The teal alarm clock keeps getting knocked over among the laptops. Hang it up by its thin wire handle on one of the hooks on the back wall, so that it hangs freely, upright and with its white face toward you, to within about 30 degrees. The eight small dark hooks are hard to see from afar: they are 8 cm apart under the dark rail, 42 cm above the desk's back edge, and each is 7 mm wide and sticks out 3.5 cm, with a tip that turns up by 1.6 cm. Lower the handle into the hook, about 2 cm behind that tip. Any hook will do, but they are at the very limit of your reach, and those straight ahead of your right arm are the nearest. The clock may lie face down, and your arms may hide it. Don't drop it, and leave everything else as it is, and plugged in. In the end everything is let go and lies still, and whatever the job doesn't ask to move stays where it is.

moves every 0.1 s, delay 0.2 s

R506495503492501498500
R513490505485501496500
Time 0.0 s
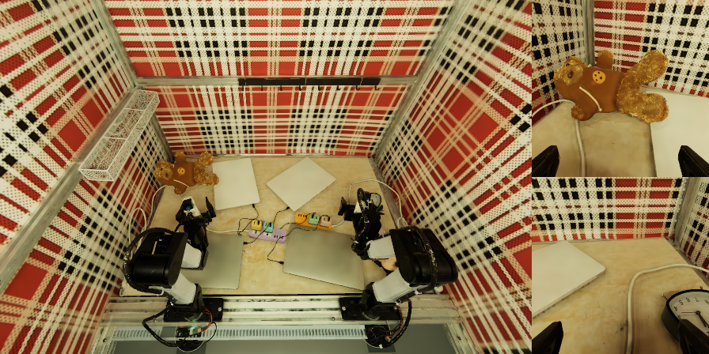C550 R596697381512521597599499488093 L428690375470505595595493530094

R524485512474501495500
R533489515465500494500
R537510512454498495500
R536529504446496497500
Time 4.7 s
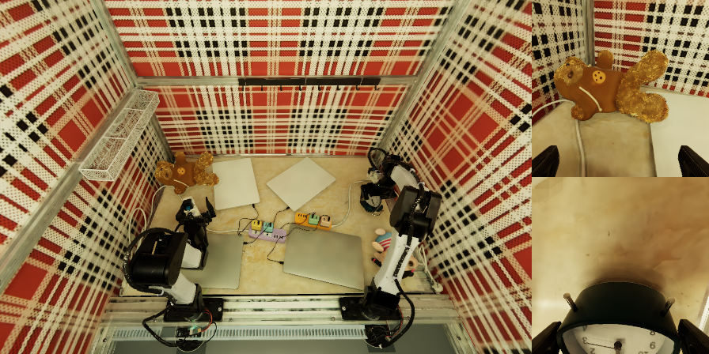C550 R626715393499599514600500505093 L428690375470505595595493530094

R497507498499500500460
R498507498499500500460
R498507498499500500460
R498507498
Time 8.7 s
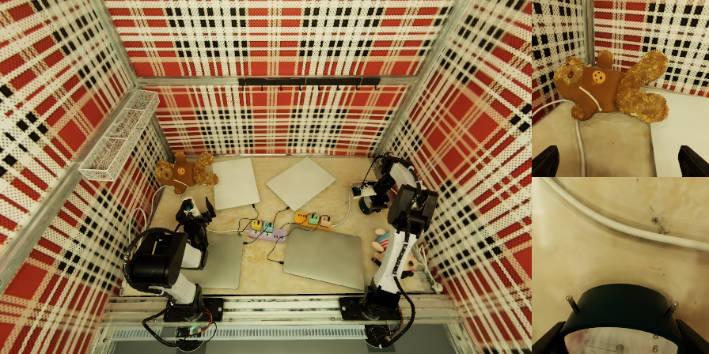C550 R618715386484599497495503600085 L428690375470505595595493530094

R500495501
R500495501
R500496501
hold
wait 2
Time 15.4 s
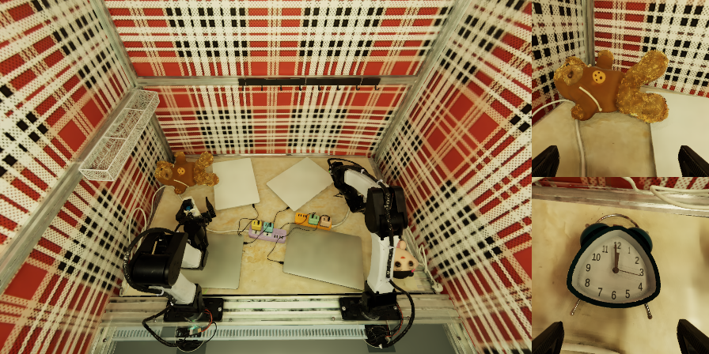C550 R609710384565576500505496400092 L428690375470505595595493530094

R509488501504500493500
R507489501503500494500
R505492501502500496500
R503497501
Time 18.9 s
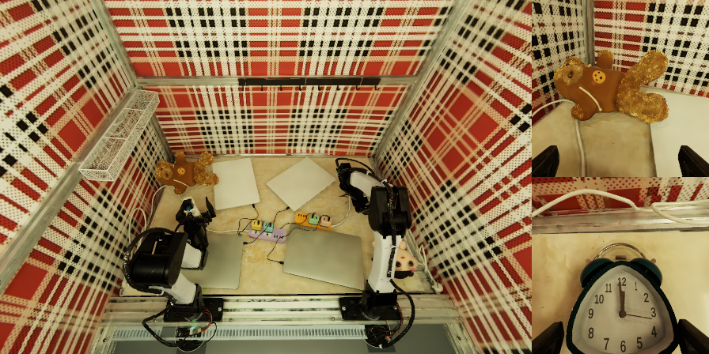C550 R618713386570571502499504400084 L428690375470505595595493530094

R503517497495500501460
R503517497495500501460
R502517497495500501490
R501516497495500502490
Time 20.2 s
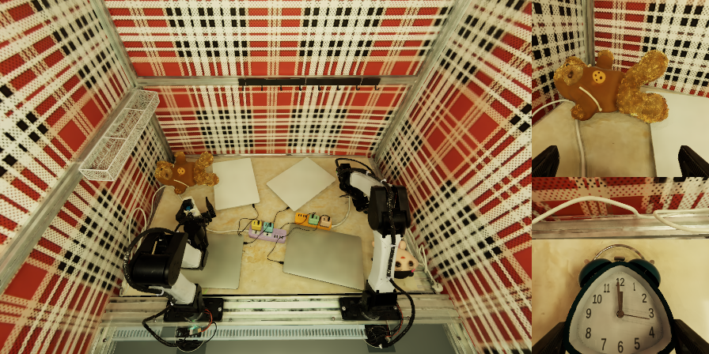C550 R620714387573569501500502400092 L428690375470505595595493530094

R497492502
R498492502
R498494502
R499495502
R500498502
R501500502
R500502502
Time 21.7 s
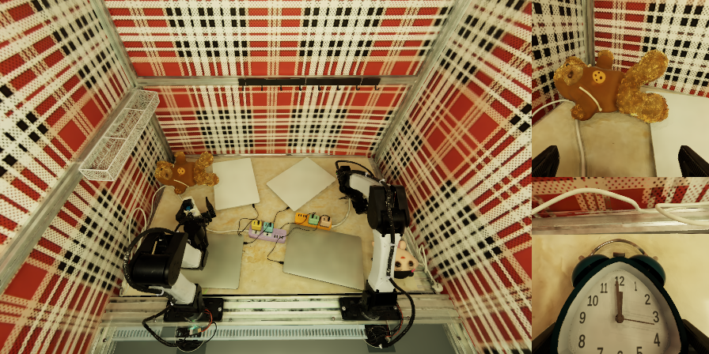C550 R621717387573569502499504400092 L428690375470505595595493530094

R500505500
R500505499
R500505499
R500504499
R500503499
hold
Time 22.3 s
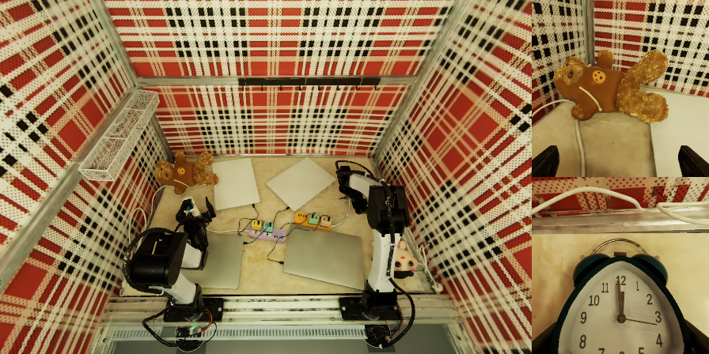C550 R621718387573569502500503400092 L428690375470505595595493530094

hold
hold
hold
R500500500500500500460
R500500500500500500460
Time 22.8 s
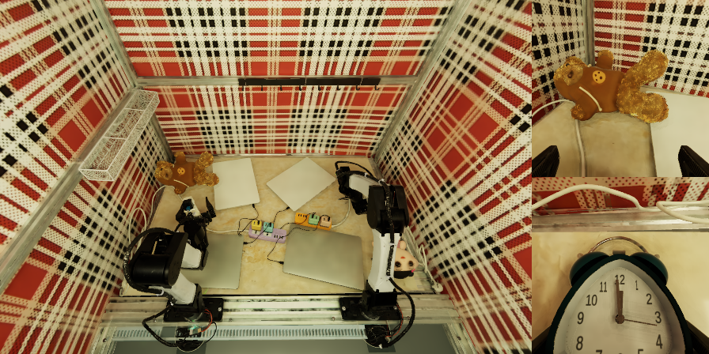C550 R621718387573569502500503400092 L428690375470505595595493530094

R500500500500500500460
R500500500500500500460
R500500500500500500460
hold
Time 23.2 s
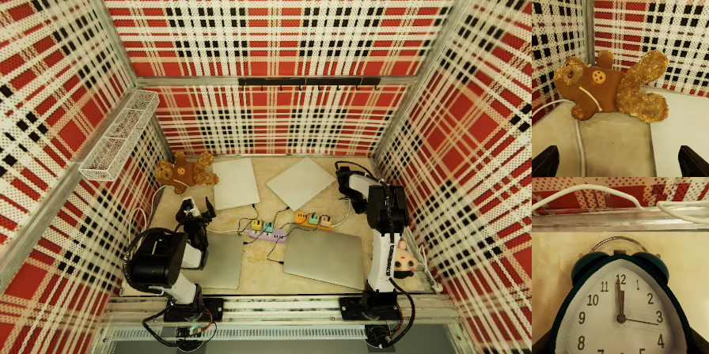C550 R621718387573569502500503400085 L428690375470505595595493530094

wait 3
R500485500
R500469500
R500445500501494504490
R500421503504487508490
R499401508509480510490
R499392512513474510490
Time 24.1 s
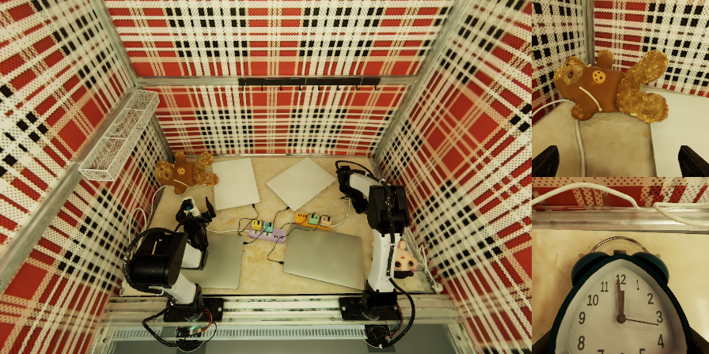C550 R620713386569572502504498400085 L428690375470505595595493530094

R493397517513469508490
R487406524513465506490
R481413534514463503490
R477413541517461501490
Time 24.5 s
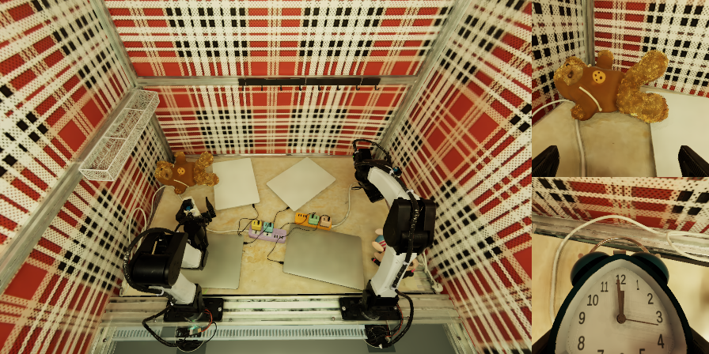C550 R619685389558578525529509405085 L428690375470505595595493530094

R474410547521461497490
R472405551525461494490
R471400552528461490490
R469395553531461487490
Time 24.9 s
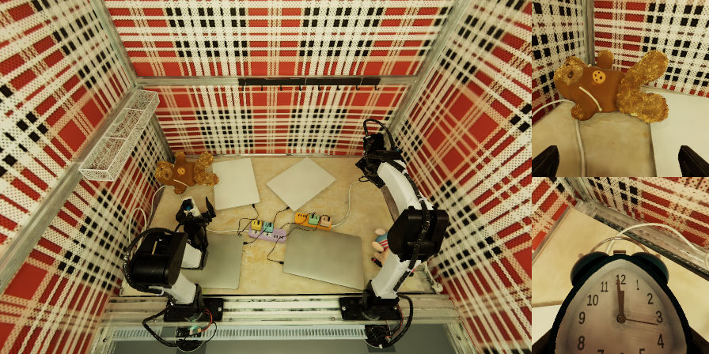C550 R612670399542577548560516422085 L428690375470505595595493530094

R469392553534462483490
R467390554537463480490
R467392557539464476490
R467394560540465474490
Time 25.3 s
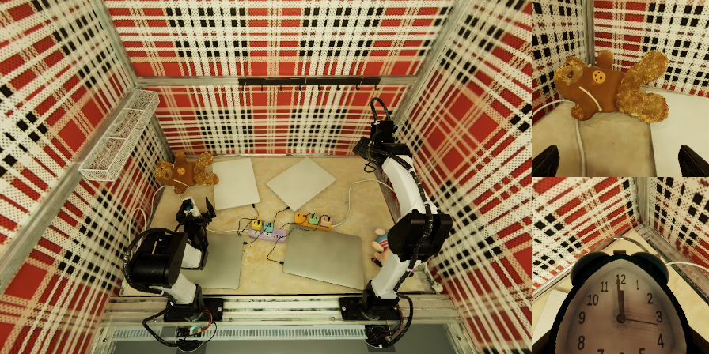C550 R606651413528562573585519451085 L428690375470505595595493530094

R474410559538470475490
R480422554536474476490
R487432541532481481490
R490434530530485485490
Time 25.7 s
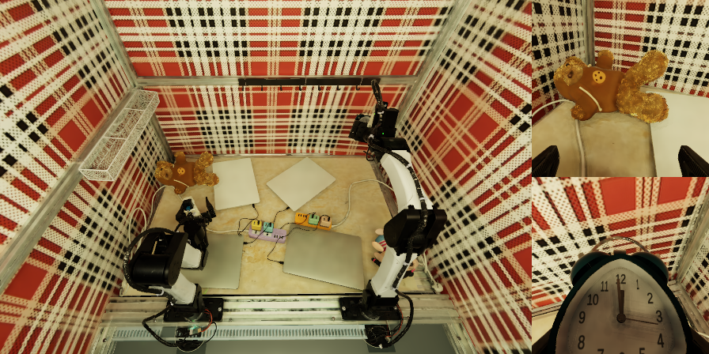C550 R599638430513540591598506483085 L428690375470505595595493530094

R494432516527490491490
R497431507525493494490
R497432502523495497490
R497435501522496498490
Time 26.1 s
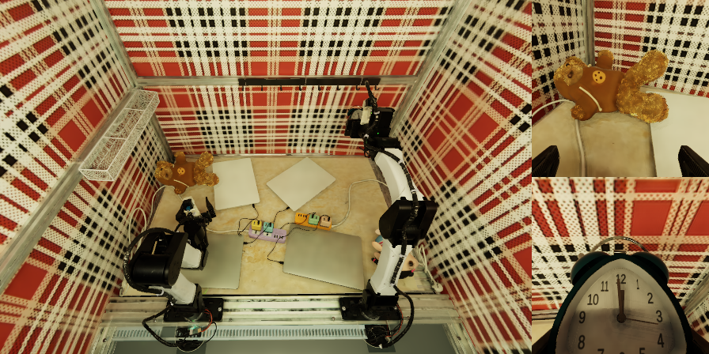C550 R597638438507533594600497494085 L428690375470505595595493530094

R497439500520497499490
R498441499519497500490
R498446499518498500490
R499458499515499500490
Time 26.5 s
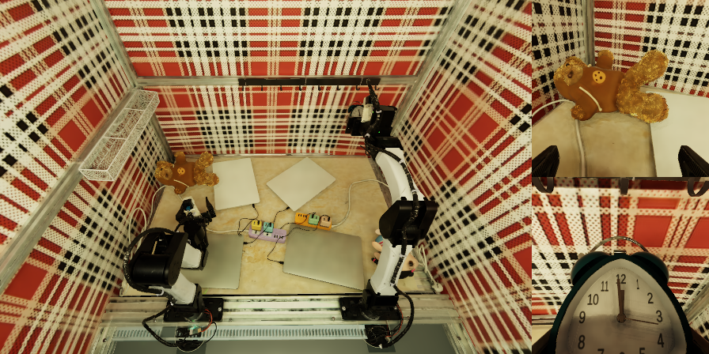C550 R597633438505527596600496496085 L428690375470505595595493530094

R499471498510500500490
R500478497507500500490
R500483496505500500490
R500486496504500500490
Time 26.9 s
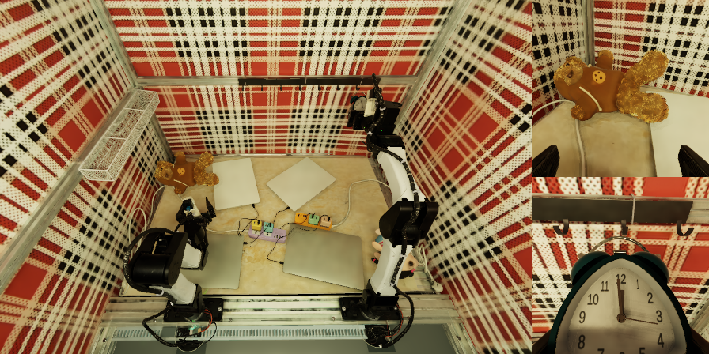C550 R596626439504518598600496497085 L428690375470505595595493530094

R500489496
R500492496
R500496497
hold
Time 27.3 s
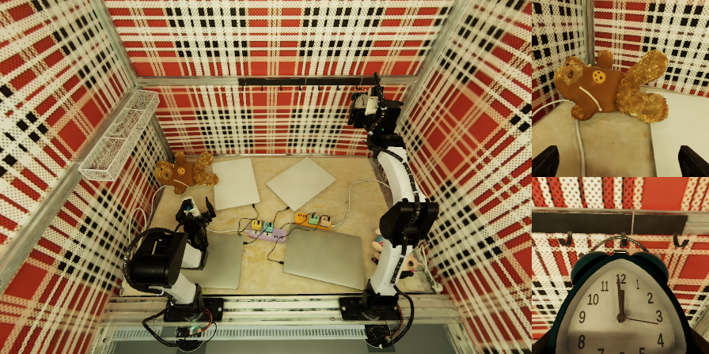C550 R596622439504514599600496497085 L428690375470505595595493530094

R500504500
R500506501
R500507502
R500507502
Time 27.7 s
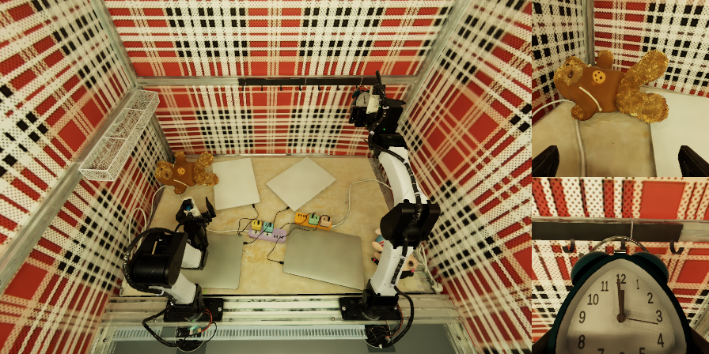C550 R596621438504513599600496497085 L428690375470505595595493530094

R500506501
R500506501
R500506501
R500506501
R500506501
R501506503
R502505505
R503505508499500500490
R504505511500501500490
R505505512
R505509515
R506510516500501500490
R505511515
R504511515
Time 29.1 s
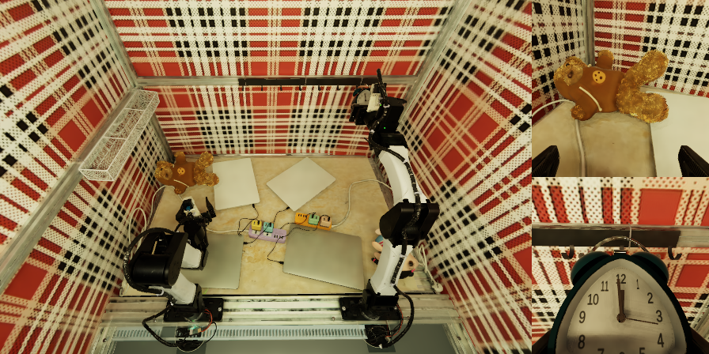C550 R597619440504511599600496496085 L428690375470505595595493530094

R503508515
R503506516501500499490
R503508515
R503509516501500500490
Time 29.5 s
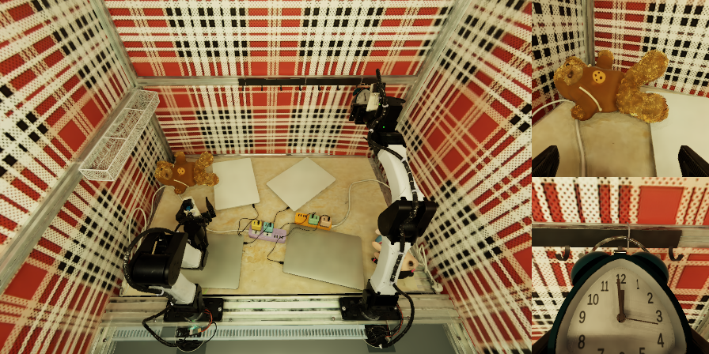C550 R597619442504511599600496496085 L428690375470505595595493530094

R503510517
R503510517
R502509516
R502511514
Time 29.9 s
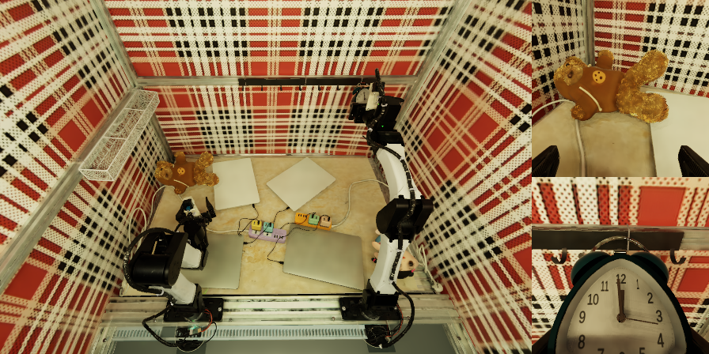C550 R598620445504510599600496496085 L428690375470505595595493530094

R502513512
R502515512
R502516513499500500490
R502519514
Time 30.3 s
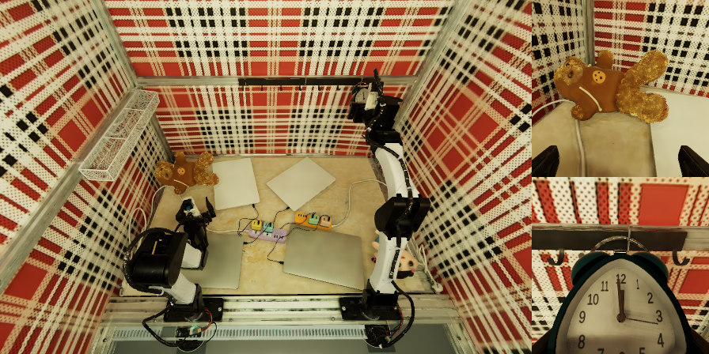C550 R598621446505509599600496496085 L428690375470505595595493530094

R502523514497500500490
R502523514497500500490
R502521513
R502521513497500500490
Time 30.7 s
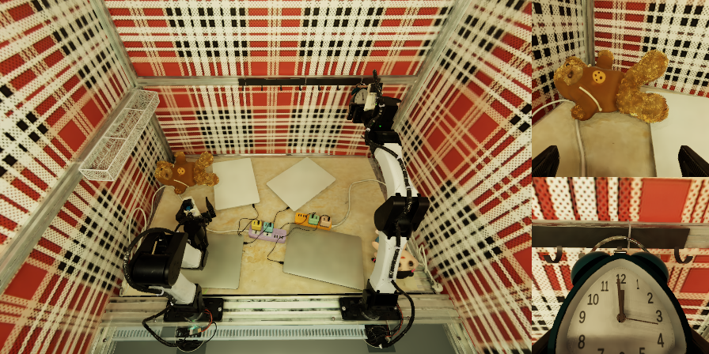C550 R598623447505510599600496496085 L428690375470505595595493530094

R502522513
R502521513
R501519512
R501516511
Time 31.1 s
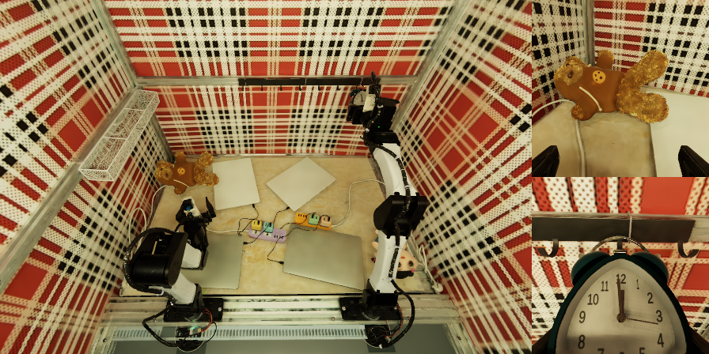C550 R598626448505512599600496496085 L428690375470505595595493530094

R501515510
R501515510
R501515510
R501515510
R501514509
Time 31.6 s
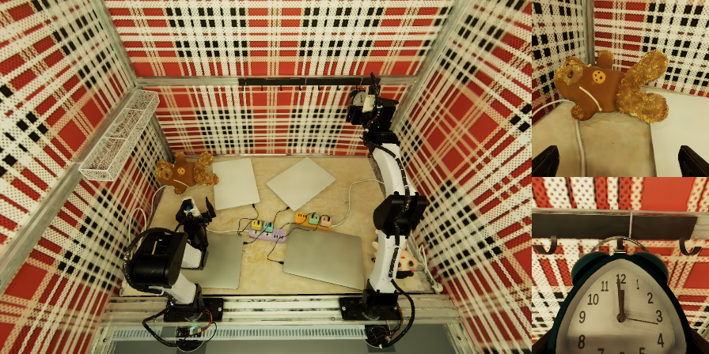C550 R598626449505512599600496496085 L428690375470505595595493530094

R501509506
hold
R500496498
R500496498
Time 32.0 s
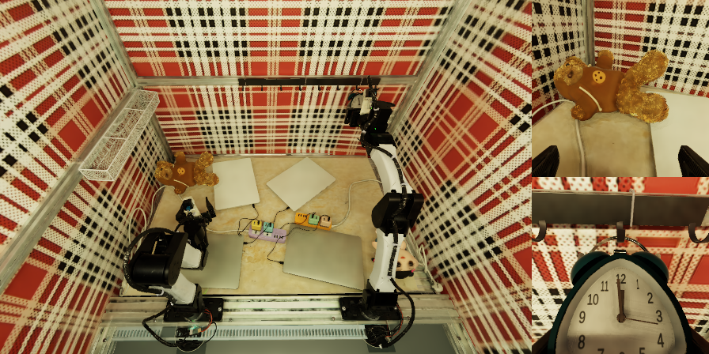C550 R598631451505513599600496496085 L428690375470505595595493530094

R500496498
R500496498
R500496499
R500497499
R500498499
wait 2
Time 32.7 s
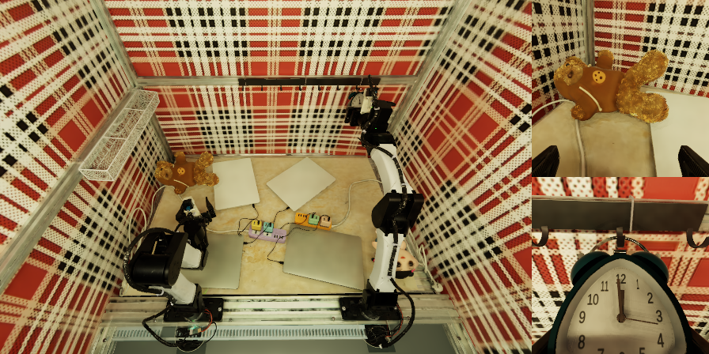C550 R598629451505512599600496496085 L428690375470505595595493530094

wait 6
R500503501502501500490
R500504503505501500490
R500508506511501499490
R499506506516501499490
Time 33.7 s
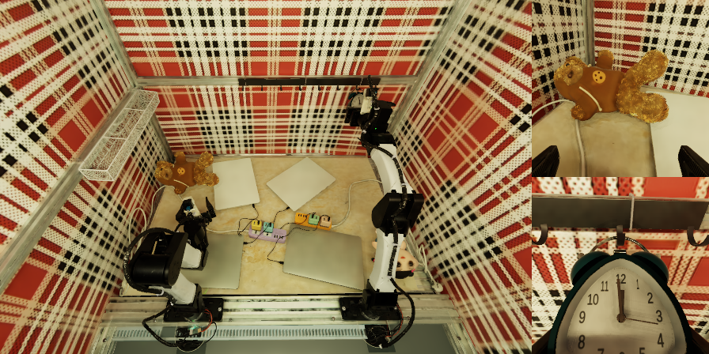C550 R598631452505512599600496496085 L428690375470505595595493530094

R498506506518501500490
R498506507520501500490
R498506508520501500490
R499506510522501500490
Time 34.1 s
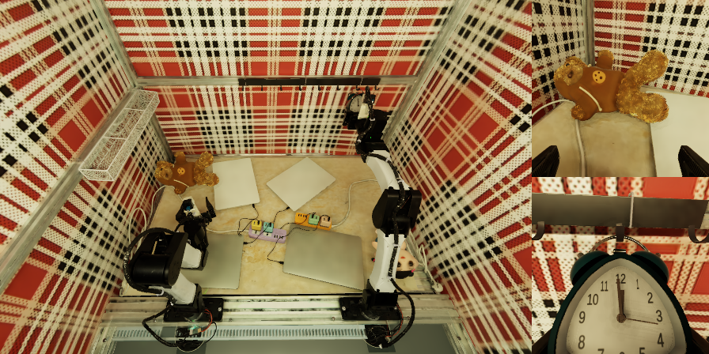C550 R599634454505496600600495495085 L428690375470505595595493530094

R499506513524501500490
R499506512524500501490
R499503507518500501490
R499502506516500501490
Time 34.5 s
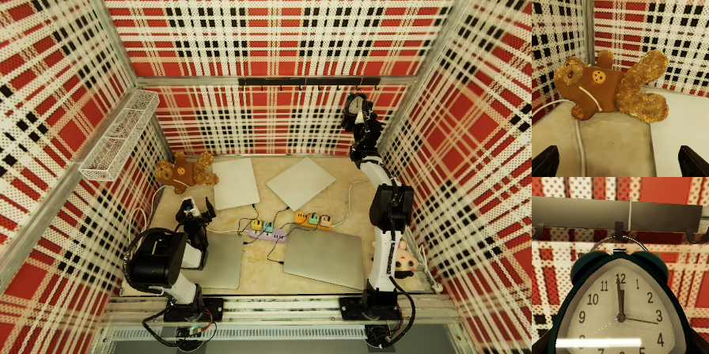C550 R599636458505475597600495494085 L428690375470505595595493530094

R498501506514500501490
R498501508516500502490
R498501505512500502490
R498500504512500502490
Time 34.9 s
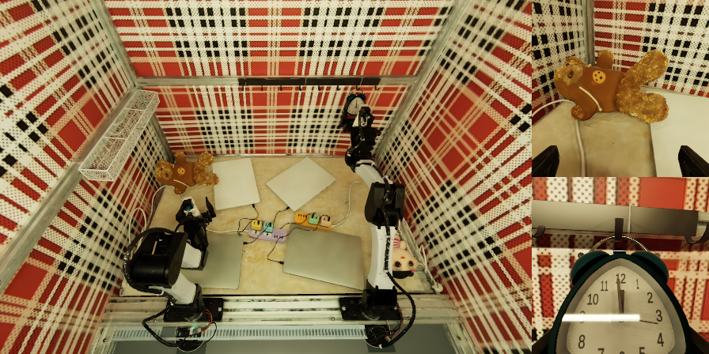C550 R599637460505462592600495493085 L428690375470505595595493530094

R498500504512500502490
R498501505511500502490
R499505504509500502490
R499505502505500502490
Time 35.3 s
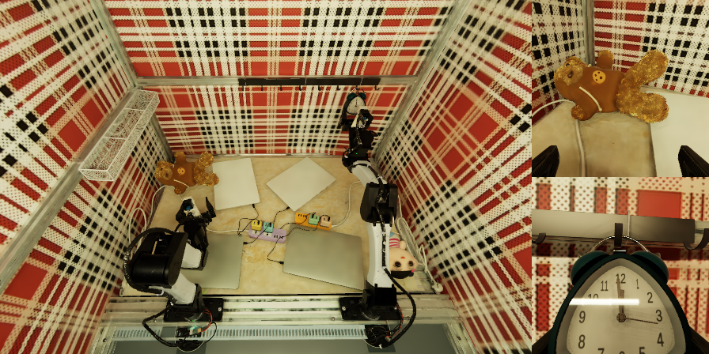C550 R599637462505451587600496492085 L428690375470505595595493530094

R499502500503500502490
R499500500502500502490
R498500500
R498501500
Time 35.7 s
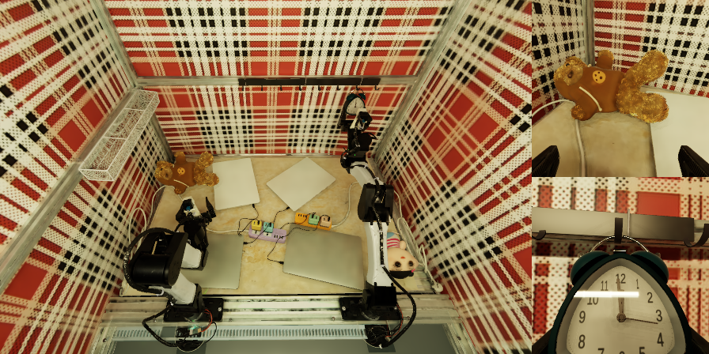C550 R599638463505448585600496492085 L428690375470505595595493530094

R499504501
R499506502
R498507503
R498504502
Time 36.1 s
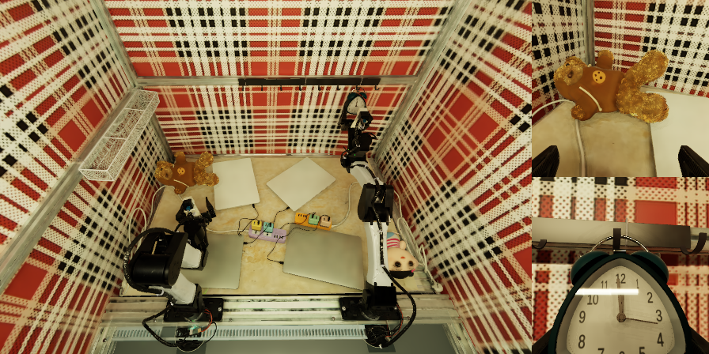C550 R600637462505446584600497492085 L428690375470505595595493530094

R498501501
R499498500
hold
hold
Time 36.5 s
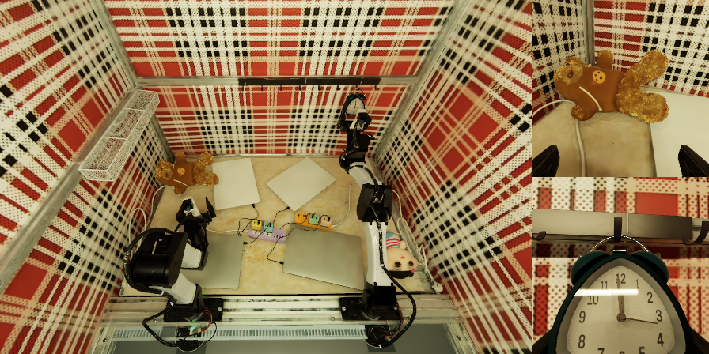C550 R599638463505447585600498492085 L428690375470505595595493530094

hold
hold
R500500500500500500514
R500500500500500500508
R500500500500500500508
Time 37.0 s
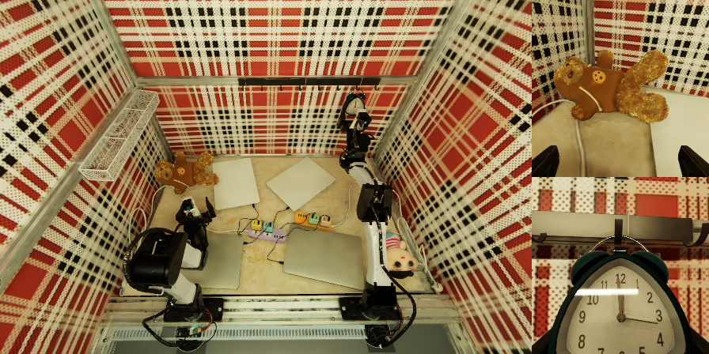C550 R599638463506447585600498492085 L428690375470505595595493530094

R500504502
R501508503497500500500
R501508503497500500500
R500509496495500501500
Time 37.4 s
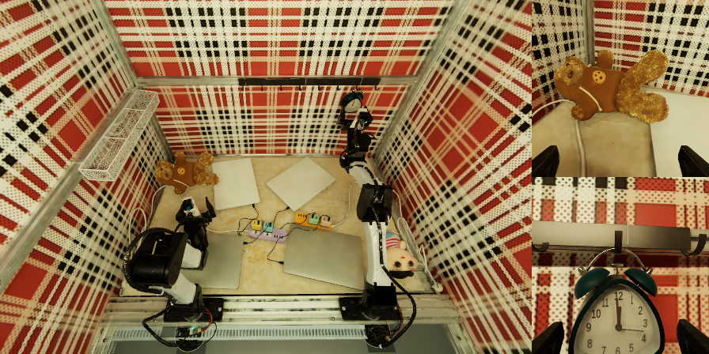C550 R599636462505445583600498492092 L428690375470505595595493530094

R499511488492500501500
R499509474490500501500
R498489460493500501500
R497472451497500500500
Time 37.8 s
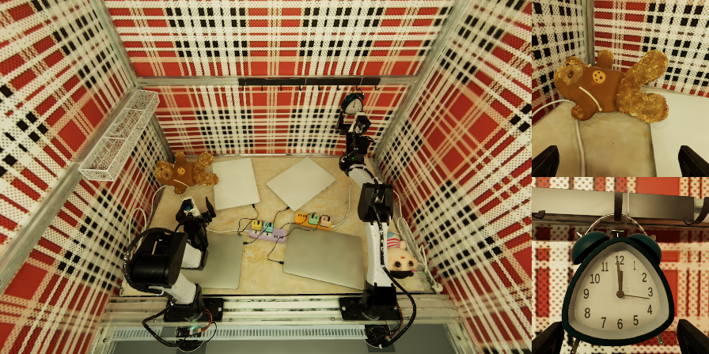C550 R599648461506458590600498492092 L428690375470505595595493530094

R497467449499500500500
R497475456499500500500
R497487464498500500500
R498494479
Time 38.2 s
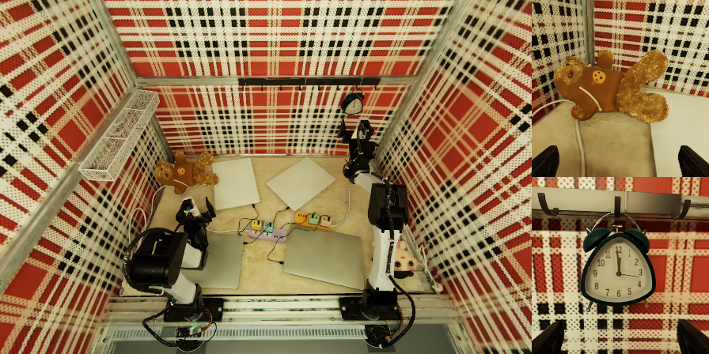C550 R598644447506464593600498492092 L428690375470505595595493530094

R498496488
R498494494
R498493494
R498493494
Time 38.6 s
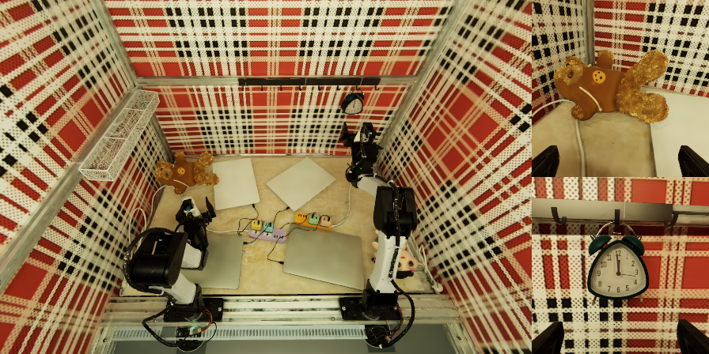C550 R598644443506467594600498492092 L428690375470505595595493530094

R498493494
R498491494
R499490495
R499491496
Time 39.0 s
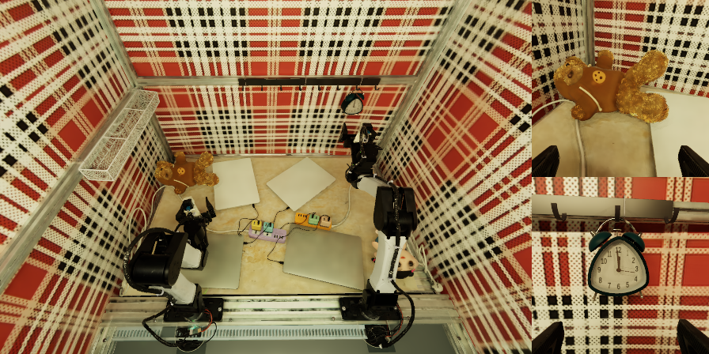C550 R598644443506467594600498493092 L428690375470505595595493530094

R500496498
hold
R500504501
R500503501
